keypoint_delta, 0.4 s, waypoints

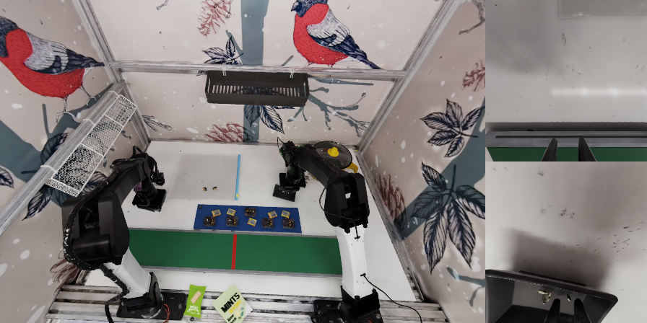R 211 777 505, 0 100 0, 100 0 -3, 10. L -320 731 392, 0 100 -1, 100 0 -4, 19. Camera 809, 1 75 66, 100 -1 0

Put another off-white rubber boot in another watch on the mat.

R502507500496499499505499498 L501500499503500500494499502
